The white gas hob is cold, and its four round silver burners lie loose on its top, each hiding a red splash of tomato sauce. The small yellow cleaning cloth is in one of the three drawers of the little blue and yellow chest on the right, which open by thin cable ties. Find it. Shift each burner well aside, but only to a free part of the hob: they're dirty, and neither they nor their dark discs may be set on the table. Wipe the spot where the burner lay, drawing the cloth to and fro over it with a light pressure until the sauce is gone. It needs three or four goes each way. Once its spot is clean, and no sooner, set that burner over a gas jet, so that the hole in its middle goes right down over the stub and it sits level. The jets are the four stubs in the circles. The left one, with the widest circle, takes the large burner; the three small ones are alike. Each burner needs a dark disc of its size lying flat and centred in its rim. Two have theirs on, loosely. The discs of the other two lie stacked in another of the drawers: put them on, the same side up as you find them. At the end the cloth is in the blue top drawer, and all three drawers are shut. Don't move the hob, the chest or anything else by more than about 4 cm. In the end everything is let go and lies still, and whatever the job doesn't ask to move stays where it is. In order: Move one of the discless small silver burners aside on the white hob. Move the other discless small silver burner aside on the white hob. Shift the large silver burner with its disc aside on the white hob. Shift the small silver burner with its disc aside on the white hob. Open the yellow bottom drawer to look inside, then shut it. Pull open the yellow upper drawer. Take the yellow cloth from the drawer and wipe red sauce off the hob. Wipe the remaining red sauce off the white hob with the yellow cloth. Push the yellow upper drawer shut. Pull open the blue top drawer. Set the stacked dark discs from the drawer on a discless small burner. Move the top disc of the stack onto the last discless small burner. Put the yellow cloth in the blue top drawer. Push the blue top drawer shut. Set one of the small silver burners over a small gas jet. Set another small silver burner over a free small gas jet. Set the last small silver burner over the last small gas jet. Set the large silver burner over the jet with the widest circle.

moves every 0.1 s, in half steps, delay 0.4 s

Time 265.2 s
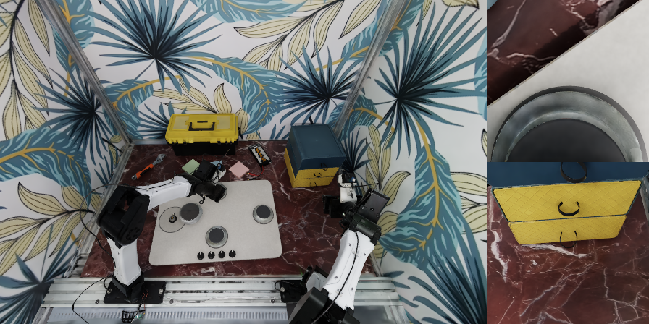C551 R588669345497563578600500503076 L472711377526587542585500447075

L450396438498494500500
L421424406492490502500
L406458387489488505500
L395490382483486506500
L393500384482484509500
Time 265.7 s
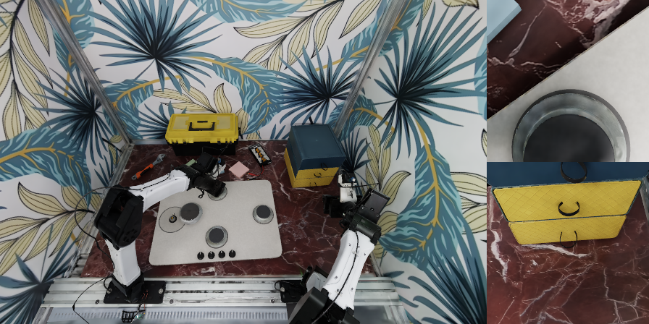C551 R588669345497563578600500503076 L472700376525588541585501447075

L406496402485486506500
L421492412488488503500
L438494431490490502500
L448500441492490502500
L468502461494492499500
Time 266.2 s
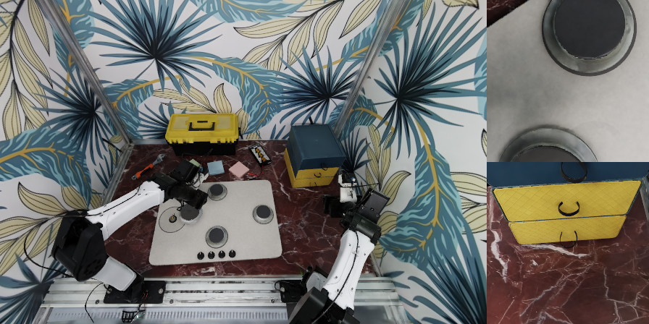C551 R588669345497563578600500503076 L455692356519591536587501451075

L479502474496494499500
L488500486
L493500489
L493500489
L494498491
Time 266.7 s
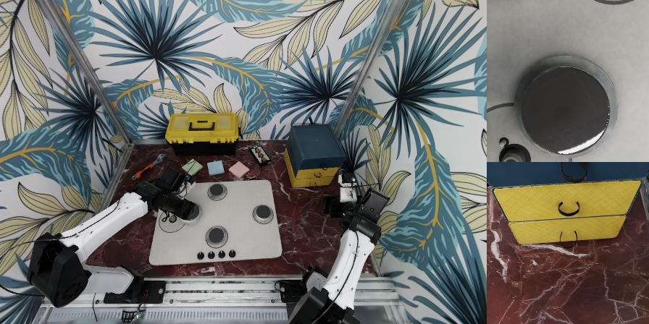C551 R588669345497563578600500503076 L445692346515593533589502454075

L494498493
L497496495
hold
hold
hold
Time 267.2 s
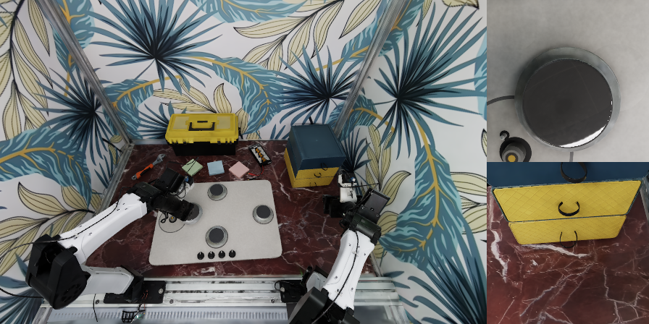C551 R588669345497563578600500503076 L444692345515594532590501455075

hold
L510528516500502500518
L520554530500502500518
L524574539500502500510
L525580541
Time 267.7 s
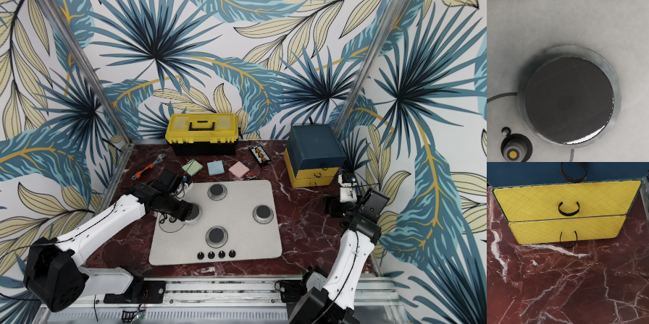C551 R588669345497563578600500503076 L443691344515593533590501457075

L521564534505502497500
L517552529509502496500
L514538523509502496500
L511532520508502498500
L511518518
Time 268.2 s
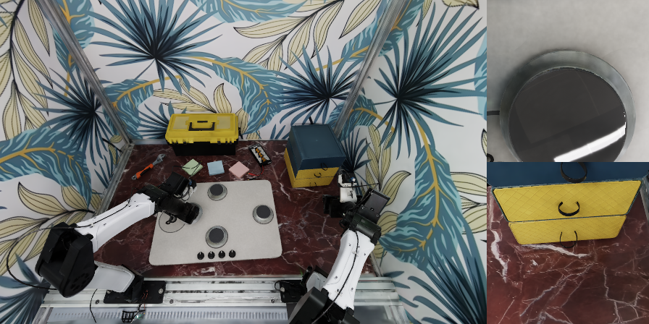C551 R588669345497563578600500503076 L445703347513595529590501457093

L508512517
L507508513
L506508509
L504510507
L503510505
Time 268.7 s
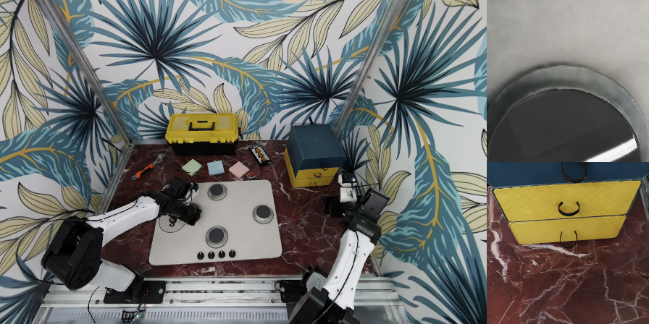C551 R588669345497563578600500503076 L446709349515594532590500457093

L503508505
L503504503
hold
hold
hold
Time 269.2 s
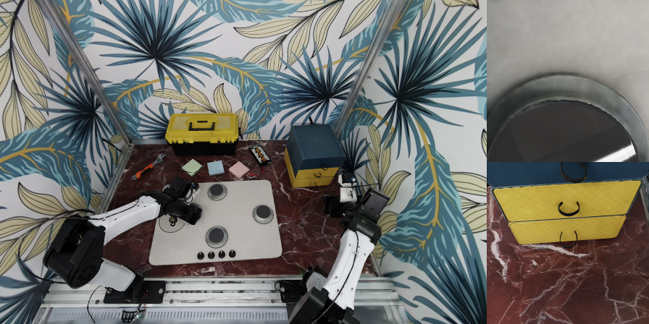C551 R588669345497563578600500503076 L447710350515593533590500457093

hold
hold
L500500500498500500494
L500500500498500500494
L500498500500500500488
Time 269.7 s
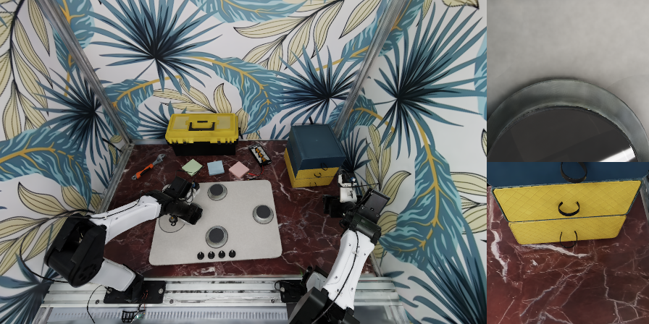C551 R588669345497563578600500503076 L447710350515593533590501456093

L502496500500500500488
L502496500500500500488
L500496500500500500488
L500496500500500498494
L500496500500500498494
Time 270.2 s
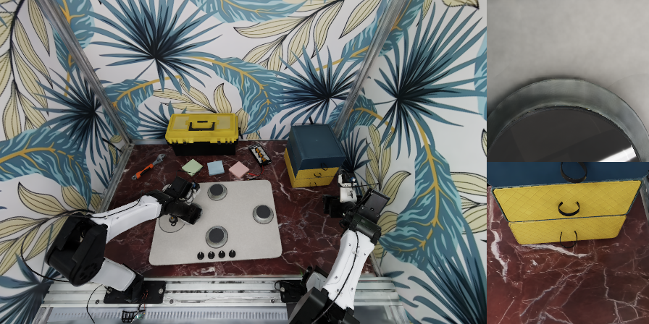C551 R588669345497563578600500503076 L447710350515593533590501456081

L496476491494500501494
L491458480491500504504
L491434488494500501500
L496416499503500497500
L470420495515490492500
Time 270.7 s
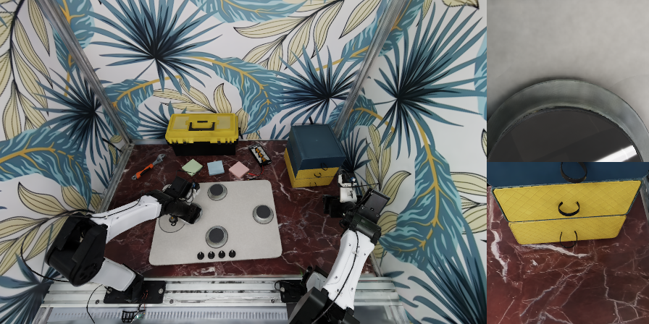C551 R588669345497563578600500503076 L447710350514594532590501456078

L441434488520480491500
L410464471522468490500
L397492459518464491500
L425512471515474494500
L459516492513484495500
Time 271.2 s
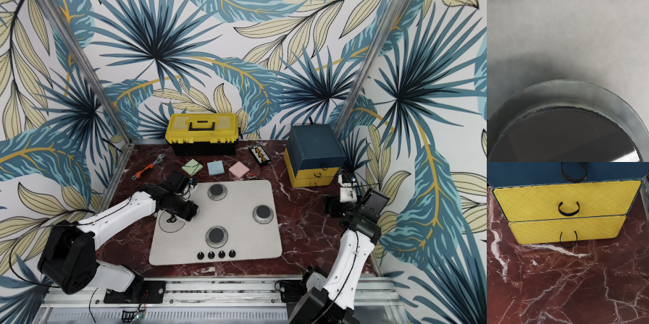C551 R588669345497563578600500503076 L444700348514594532591501458078

L491514515515494494500
L501514529519496493500
L502516524517496494500
L500520516513498495500
L499512515512498497500
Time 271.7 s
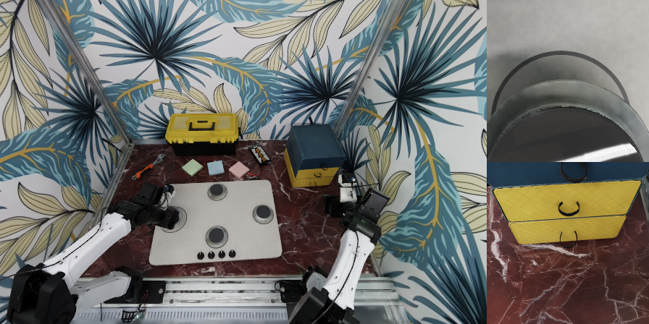C551 R588669345497563578600500503076 L428700340510591539596501472078

L500502516512498497500
L501492520514498497500
L503492520512498497500
L502492516512498497500
L502492516509498496500
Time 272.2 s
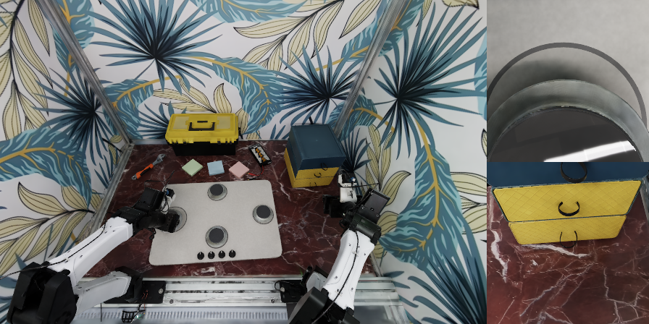C551 R588669345497563578600500503076 L428705339511591540596501473078

L501494514509498496500
L500492510508498498500
L499494506
L501496504
hold
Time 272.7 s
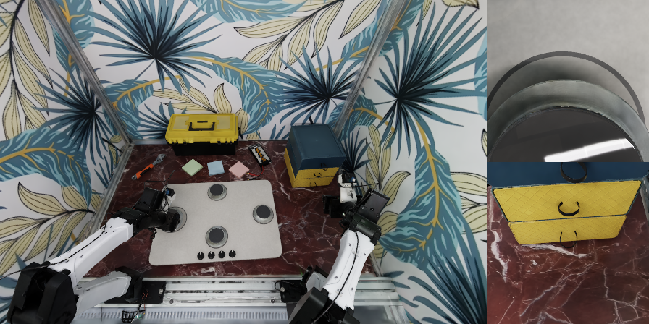C551 R588669345497563578600500503076 L428705341511590543596501474079

hold
hold
hold
L498506499
L498510499
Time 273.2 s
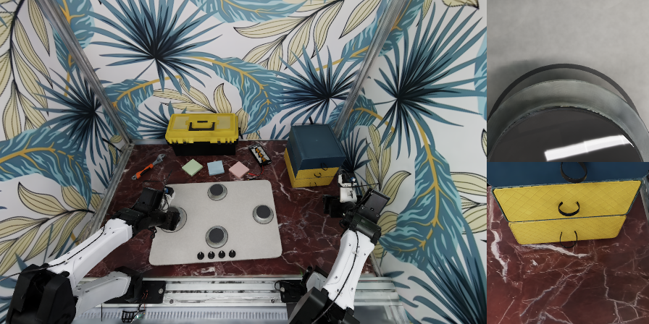C551 R588669345497563578600500503076 L428704342512588546597500474079

L498514499
L498514500
L499514502
L499512504
L499514506
L499514506
L499512506
L499512506
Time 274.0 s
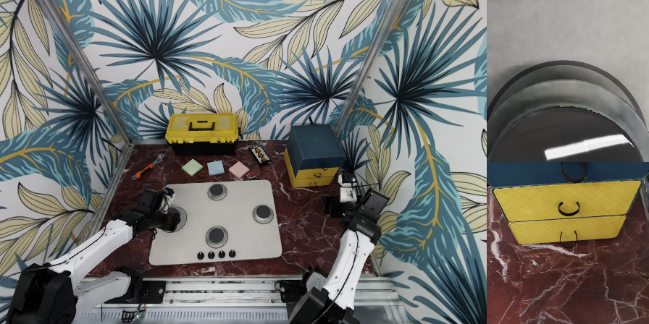C551 R588669345497563578600500503076 L428706342512588546597500474079

L499510504
L499508502
L498506500
L498506500
L498506500
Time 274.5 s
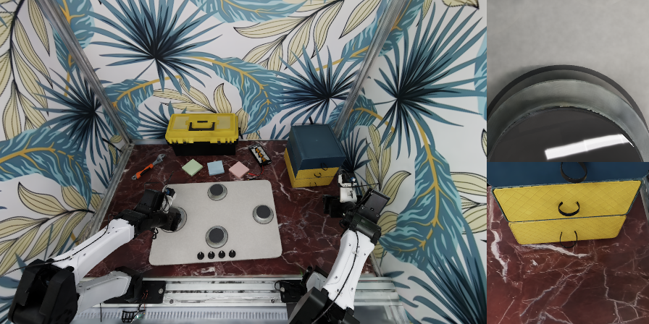C551 R588669345497563578600500503076 L429707343512588546597500474079

L498506499
L498504499
hold
hold
hold
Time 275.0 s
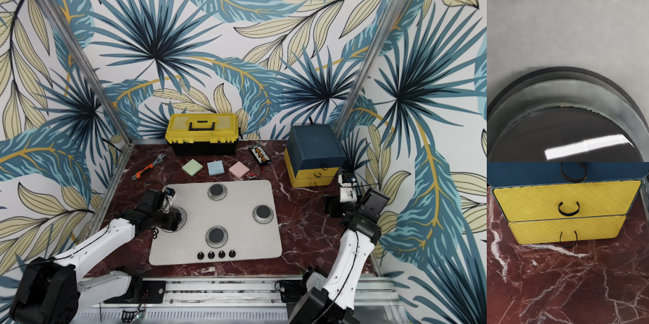C551 R588669345497563578600500503076 L429708343512588546597500474079

L498504500
L500508500
L500510500
L500510500
L500506500
L500504500
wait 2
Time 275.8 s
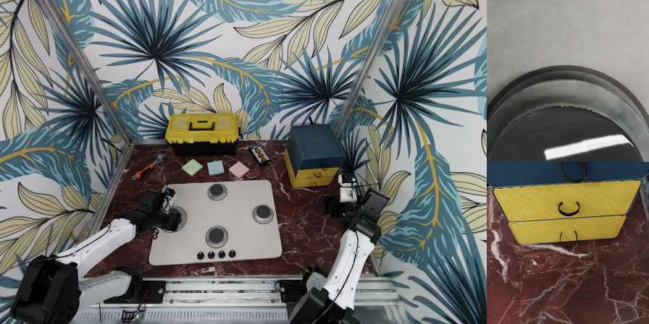C551 R588669345497563578600500503076 L428709343512588546597501475079

L502502500498502500516
L502502500498502500516
L500502498498502500511
L499502496
L501500496
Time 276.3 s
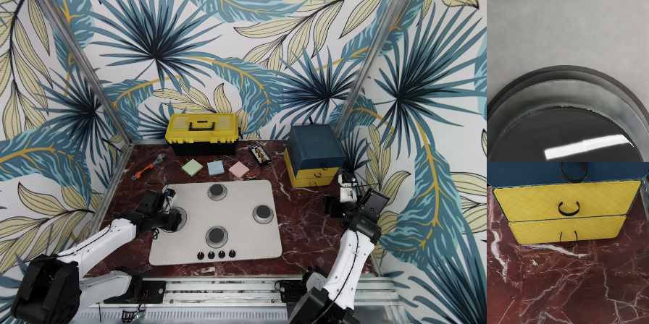C551 R588669345497563578600500503076 L428710343512588546597501475081

L501500496
L501500496
L501500496
L501476496
L501452498
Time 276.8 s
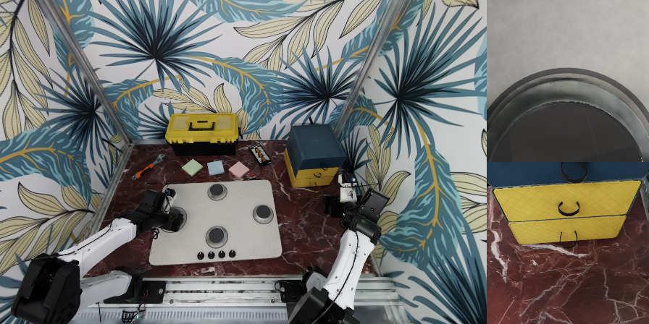C551 R588669345497563578600500503076 L428710343512588546597501474093

L502412501
L504386501
L520372483501500498500
L536372460500498498500
L554376441
L554378435496492501500
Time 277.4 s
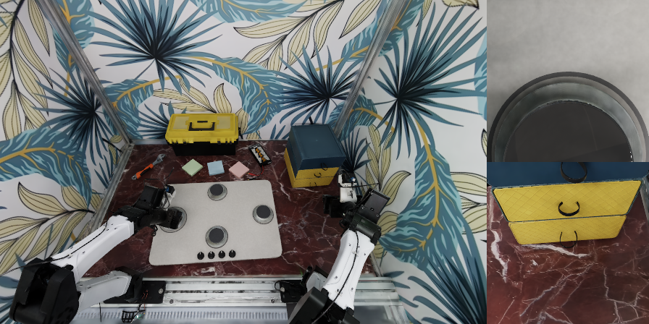C551 R588669345497563578600500503076 L428702344511588546597501474093

L550382436498488500500
L543386440499484502500
L540390445497480505500
L539390449497480505500
L528404454499480506500
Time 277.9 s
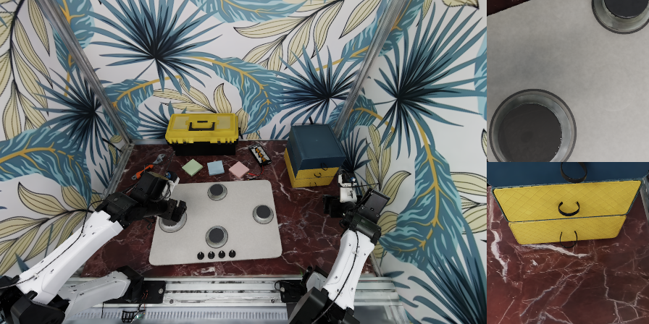C551 R588669345497563578600500503076 L441673340518584551595499468093

L517418459499480506500
L503442468500480508500
L498456476500482508500
L488480486500484508500
L482494494500488508500
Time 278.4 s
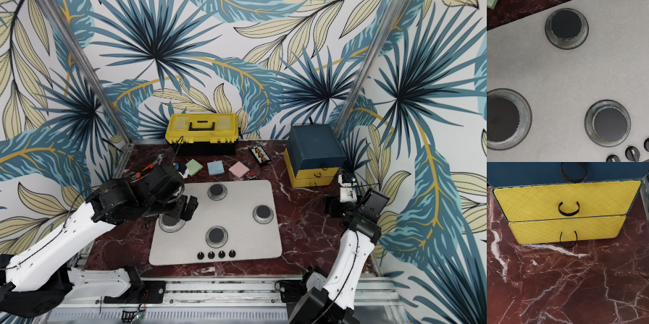C551 R588669345497563578600500503076 L456647330521583553595497468093

L481502498501490506500
L487500499501492506500
L490498500503494503500
L492498502503494503500
L496498501
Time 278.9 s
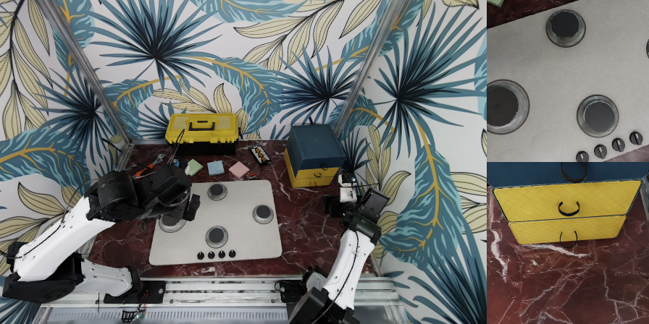C551 R588669345497563578600500503076 L458640326516583553596498473093

hold
hold
hold
hold
hold
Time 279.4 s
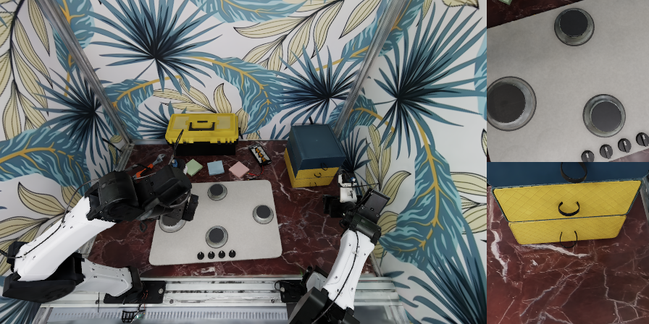C551 R588669345497563578600500503076 L456640326513583554597500476093

hold
hold
hold
hold
hold
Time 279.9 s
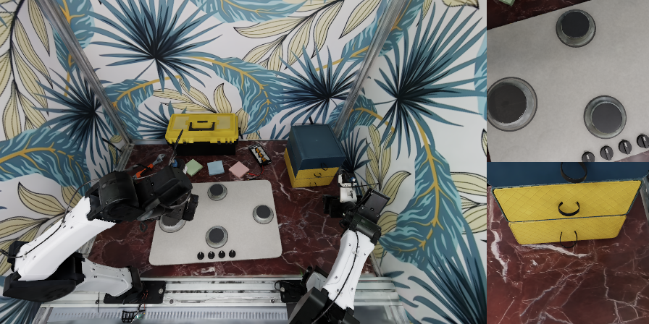C551 R588669345497563578600500503076 L456640326512583554597501477093

hold
hold
hold
hold
hold
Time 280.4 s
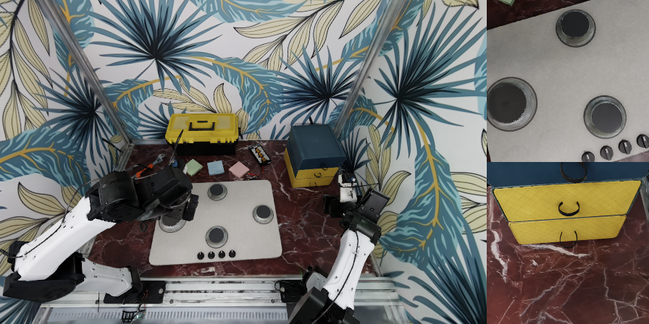C551 R588669345497563578600500503076 L456640326512583554597501476093

done
